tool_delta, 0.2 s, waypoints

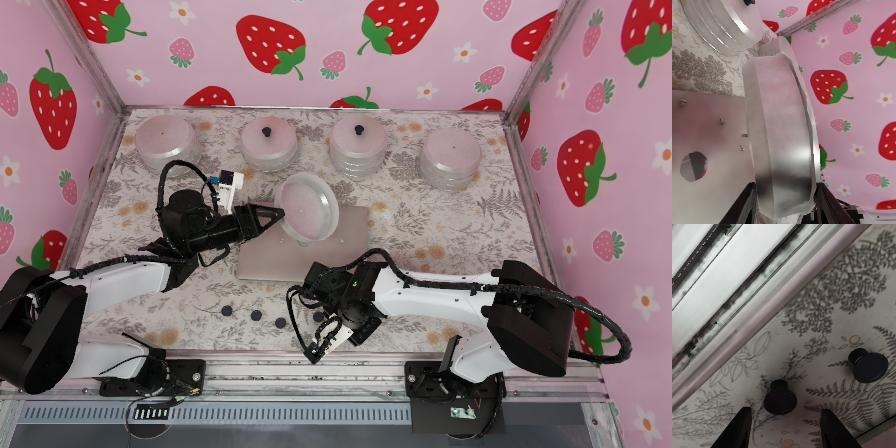R 37 851 245, -9 100 5, -71 -10 70, 47. L -114 726 436, 86 23 45, 38 -88 -28, 41. Camera 891, 1 87 50, 100 -2 0

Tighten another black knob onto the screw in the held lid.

R498498500501499501501 L500500500500500500488
